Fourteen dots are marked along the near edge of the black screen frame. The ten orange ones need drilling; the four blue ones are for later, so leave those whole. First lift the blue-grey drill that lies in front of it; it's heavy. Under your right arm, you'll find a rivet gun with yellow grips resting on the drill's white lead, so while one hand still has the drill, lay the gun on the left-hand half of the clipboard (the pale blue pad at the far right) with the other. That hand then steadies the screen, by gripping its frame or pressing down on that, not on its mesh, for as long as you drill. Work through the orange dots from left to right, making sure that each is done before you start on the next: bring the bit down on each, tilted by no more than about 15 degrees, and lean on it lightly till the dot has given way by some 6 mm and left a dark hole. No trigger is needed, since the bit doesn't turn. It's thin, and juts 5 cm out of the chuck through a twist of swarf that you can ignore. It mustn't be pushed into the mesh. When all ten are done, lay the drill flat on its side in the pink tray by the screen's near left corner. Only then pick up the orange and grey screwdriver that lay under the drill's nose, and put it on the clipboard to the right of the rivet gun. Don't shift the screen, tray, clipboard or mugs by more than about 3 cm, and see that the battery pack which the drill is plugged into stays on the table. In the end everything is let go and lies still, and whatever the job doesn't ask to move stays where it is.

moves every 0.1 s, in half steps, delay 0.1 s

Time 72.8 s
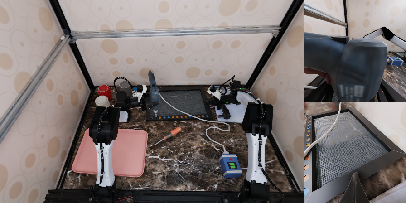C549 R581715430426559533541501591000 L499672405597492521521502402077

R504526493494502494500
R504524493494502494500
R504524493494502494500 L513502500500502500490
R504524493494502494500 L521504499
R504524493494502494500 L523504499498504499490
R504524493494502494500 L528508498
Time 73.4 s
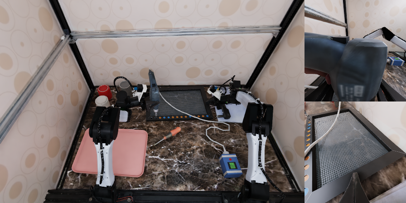C549 R581715430426559533541501591000 L500671405597492521521503402077

R504524493494502494500 L525510500
R504524493494502494500 L525514502494502500490
R504524493494502494500 L522518503494502500490
R504524493494502494500 L519520506494500500490
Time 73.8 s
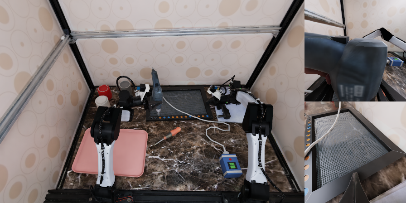C549 R581715430426559533541501591000 L503670404598491518518505402077

R504524493494502494500 L513522506491500501490
R504524493494502494500 L508526507491498501490
R504524493494502494500 L506528508489498501490
R504526493494502494500 L504528508489498501490
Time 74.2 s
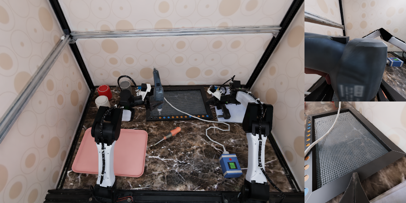C549 R581715430426559533541501591000 L505669404598491517517506402077

R504524493494502494500 L504528508489498501490
R504524493494502494500 L504528508489498501490
R504524493494502494500 L504526508489498501490
R504524493494502494500 L504526508491498501490
R504524493494502494500 L503526505491500501490
R504524493494502494500 L501522503493500502490
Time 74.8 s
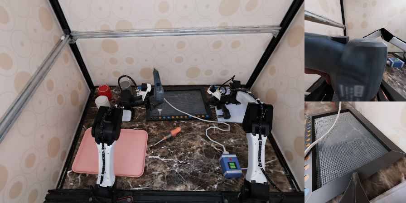C549 R581715430426559533541501591000 L505670405598491518519504402077

R504524493494502494500 L500514500
R504524493494502494500
R504526493494502494500 L499496496
R504524493494502494500 L499496496
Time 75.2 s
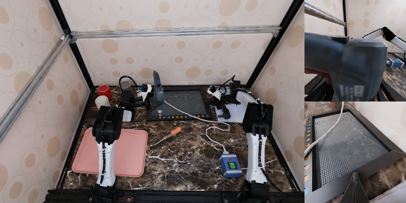C549 R581715430426559533541501591000 L505673405598492520520499402077

R504524493494502494500 L502496494
R504524493494502494500 L501496496
R504524493494502494500 L501496496
R504524493494502494500 L501496496
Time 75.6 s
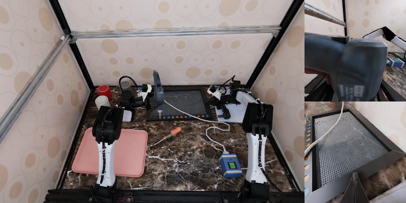C549 R581715430426559533541501591000 L505673405598492519520500402077

R504524493494502494500 L499496496
R504524493494502494500 L501496496
R504524493494502494500 L501496496
R504524493494502494500 L501506496500502500490
R504524493494502494500 L501514498497502501490
R504524493494502494500 L501520498
R504524493494502494500 L502524501496502501490
R504524493494502494500 L502530501493502502490
R504524493494502494500 L502534501491502501490
R504524493494502494500 L502534501491502501490
R504524493494502494500 L502532501491502501490
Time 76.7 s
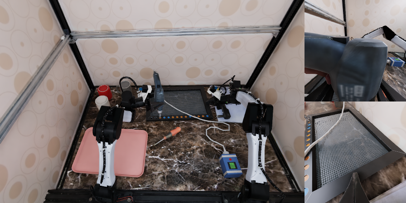C549 R581715430426559533541501591000 L505674406598493519519500402077

R504524493494502494500 L502532501491502501490
R504524493494502494500 L501532503491502501490
R504524493494502494500 L501530503491502501490
R504524493494502494500 L501530503491500501490
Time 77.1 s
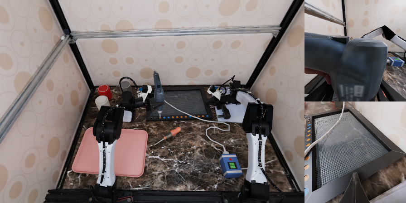C549 R581715430426559533541501591000 L505674405598492519519501402077

R504524493494502494500 L501530503489500501490
R504524493494502494500 L501530503489500501490
R504524493494502494500 L501530503491500501490
R504524493494502494500 L501528503491500503490
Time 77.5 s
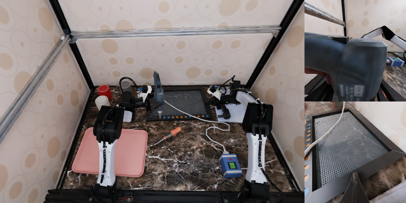C549 R581715430426559533541501591000 L505675405598492518518500402077

R504526493494502494500 L502524501491500501490
R504524493494502494500 L500520500493500502490
R504524493494502494500 L500518500493500502490
R504524493494502494500 L500514500493500502490
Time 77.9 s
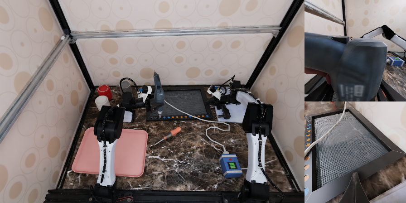C549 R581715430426559533541501591000 L505676406598492518518500402077

R504524493494502494500 L500514500493500502490
R504524493494502494500 L500514500493500502490
R504524493494502494500 L500514500493500502490
R504524493494502494500 L500514500493500502490
R504524493494502494500 L500514500493500502490
R504524493494502494500 L500514500493500502490
R504524493494502494500 L500512500493500502490
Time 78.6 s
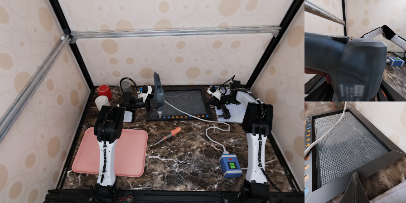C549 R581715430426559533541501591000 L505676406598492518519500402077

R504524493494502494500 L501512498
R504524493494502494500 L501512498
R504524493494502494500 L499512497
R504524493494502494500 L499512497
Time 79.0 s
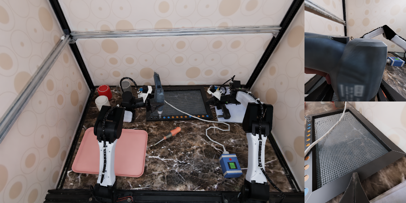C549 R581715430426559533541501591000 L506676406598493519519499402077

R504524493494502494500 L499512496
R504524493494502494500 L497486495504500499490
R504524493494502494500 L497460495511500497490
R504524493494502494500 L497462495511500497490
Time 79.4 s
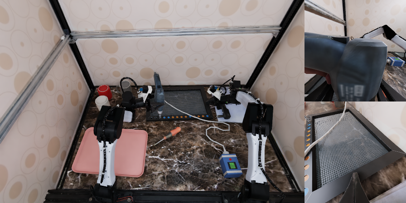C549 R581715430426559533541501591000 L506676406598493519519499402077

R504524493494502494500 L497462495509500497490
R504524493494502494500 L497462495509500497490
R504524493494502494500 L497464495509500497490
R504524493494502494500 L497462495511500497490
R504524493494502494500 L497464495511500497490
R504524493494502494500 L497464495509500497490
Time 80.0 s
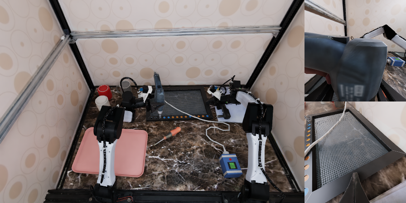C549 R581715430426559533541501591000 L506676406598493519519499402077

R504524493494502494500 L497464495509500497490
R504526493494502494500 L497466495509500497490
R504524493494502494500 L497466495509502497490
R504524493494502494500 L497466495509502497490
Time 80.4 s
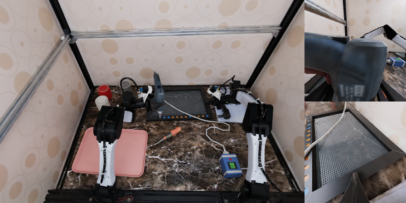C549 R581715430426559533541501591000 L506676406598493520520499402077

R504524493494502494500 L497468495509502497490
R504524493494502494500 L500468494509502497490
R504524493494502494500 L500468494509502497490
R504524493494502494500 L499470496511502497490
R504524493494502494500 L499470497513500498490
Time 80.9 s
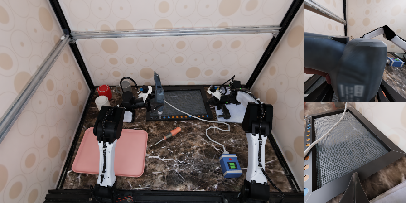C549 R581715430426559533541501591000 L506676406598493519519497402077

R504524493494502494500 L500470500513498498490
R504524493494502494500 L500470500513498498490
R502524492494502494500 L499474502513498498490
R504524493494502494500 L499480504511498499490
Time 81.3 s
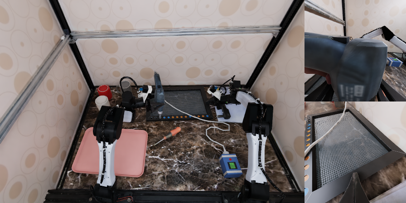C549 R581715430426559533541501591000 L506674405598493518518498402077

R504524493494502494500 L498490506506496500490
R504524493494502494500 L500496506
R504524493494502494500 L499500508
R504524493494502494500 L499502508
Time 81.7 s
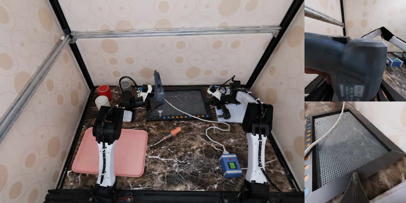C549 R581715430426559533541501591000 L506672404598492517518502402077

R504524493494502494500 L499502508
R504524493494502494500 L499502508
R504524493494502494500 L499502508
R504524493494502494500 L499500508
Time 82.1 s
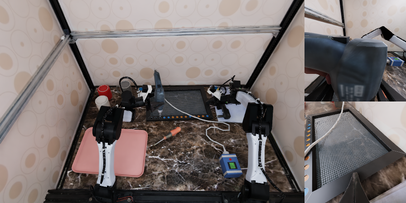C549 R581715430426559533541501591000 L506672404598492518518503402077

R504526493494502494500 L500500506
R504524493494502494500
R504524493494502494500
R504524493494502494500
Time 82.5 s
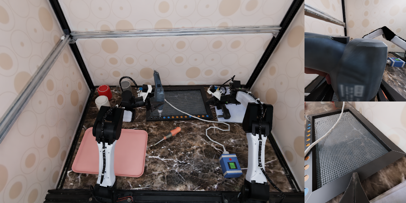C549 R581715430426559533541501591000 L506673405598492519520502402077

R504524493494502494500
R504524493494502494500
R504524493494502494500 L501496498
R504524493494502494500
R504524493494502494500
R504524493494502494500
R504524493494502494500 L528492497501506498490
R504524493494502494500 L554486494501508498490
R504524493494502494500 L570486493501510498490
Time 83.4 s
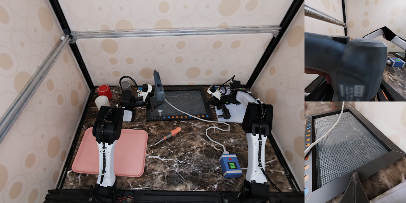C549 R581715430426559533541501591000 L506672406598492520520502402077

R504524493494502494500 L574500492496508499490
R504524493494502494500 L564514496492506499490
R504524493494502494500 L546526507489502501490
R504524493494502494500 L533532515489498501490
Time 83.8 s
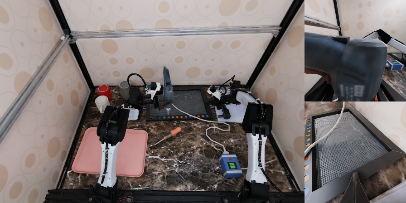C549 R581715430426559533541501591000 L518666402599489511511506401077

R504524493494502494500 L519536521489494501490
R504524493494502494500 L514546523489494501490
R504526493494502494500 L514554521489494503490
R504524493494502494500 L519558521489496503490
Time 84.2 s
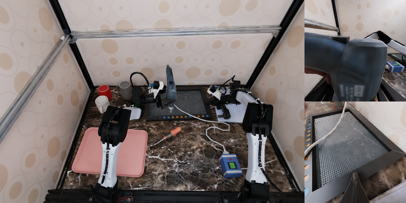C549 R581715430426559533541501591000 L521664402599489510511508401077

R504524493494502494500 L523562520487496502490
R504524493494502494500 L528566517487498502490
R504524493494502494500 L526568517487498502490
R504524493494502494500 L518564516487496502490
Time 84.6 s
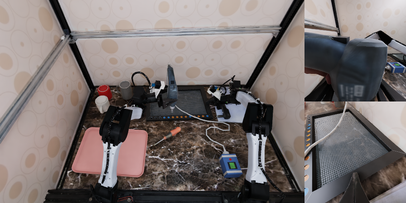C549 R581715430426559533541501591000 L523664403599488510511508401077

R504524493494502494500 L512560516487496502490
R504524493494502494500 L507556517489496503490
R504524493494502494500 L505554516489496503490
R504524493494502494500 L505554516489496503490
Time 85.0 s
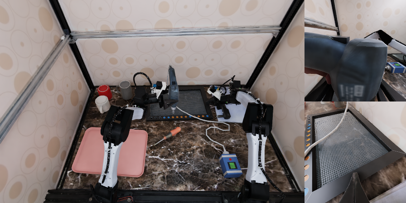C549 R581715430426559533541501591000 L524665403599488509510508401077

R504524493494502494500 L505554516489496503490
R504524493494502494500 L506550514489496503490
R504524493494502494500 L503538509491498501490
R504524493494502494500 L504518501
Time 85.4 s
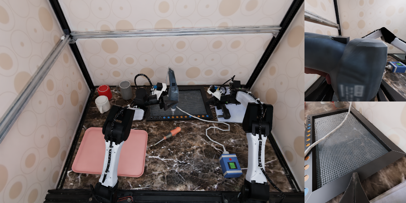C549 R581715430426559533541501591000 L525671405599490512512503401077

R504524493494502494500 L501498496
R504524493494502494500 L502488492
R504524493494502494500 L501488492
R504524493494502494500 L500488494
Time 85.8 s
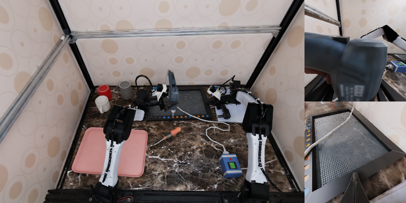C549 R581715430426559533541501591000 L525674406599490513513501401077

R504524493494502494500 L500488494
R504524493494502494500 L500488494
R504524493494502494500 L500488494
R504524493494502494500 L499490496
R504524493494502494500 L499490496
R504524493494502494500 L499492496
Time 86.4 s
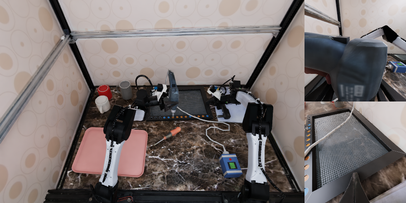C549 R581715430426559533541501591000 L525673405599490513513501401077

R504524493494502494500 L499492496
R502526492494502494500 L499494497
R504524493494502494500 L499494497
R504524493494502494500 L498494499
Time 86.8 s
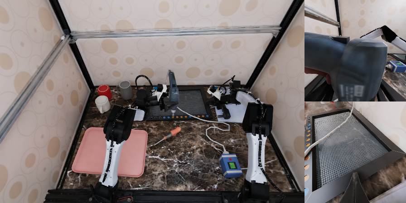C549 R581715430426559533541501591000 L525673405599490512512502401077

R504524493494502494500 L498494499
R504524493494502494500 L500494500
R504524493494502494500 L500494500
R504524493494502494500 L500496500
R504524493494502494500 L500496500
R504524493494502494500 L500496500
R504524493494502494500 L500496500
R504524493494502494500 L500496500
R504524493494502494500 L500496500
R504524493494502494500 L499506502499498502490
R504526493494502494500 L499514502497498501490
R504524493494502494500 L501520503495498503490
R504524493494502494500 L501524503495498503490
R504524493494502494500 L501530503493498502490
R504524493494502494500 L503536505491498503490
R504524493494502494500 L503542505491500503490
R504524493494502494500 L503542505491498503490
R504524493494502494500 L503542505491498503490
R504524493494502494500 L503542505491500503490
R504524493494502494500 L503542505491498503490
R504524493494502494500 L503542505491498503490
R504524493494502494500 L503540505491498503490
R504524493494502494500 L503540505491498503490
R504524493494502494500 L501538504491498503490
R504524493494502494500 L501534504491498503490
R504524493494502494500 L499530504492498504490
